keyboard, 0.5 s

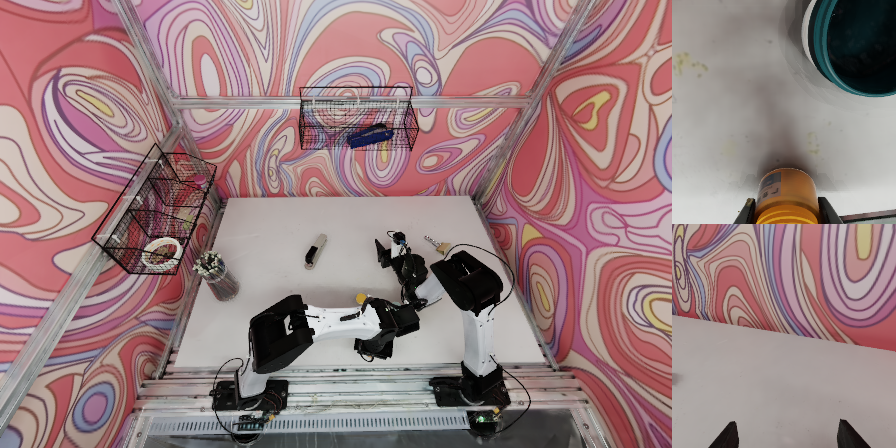R 170 797 581, -35 3 94, 94 -1 35, 59. L 100 868 230, -1 100 0, 98 1 -21, 32. Camera 892, 0 77 64, 100 0 0

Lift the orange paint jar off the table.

L> a4 r47 w13 k1 e3 x12
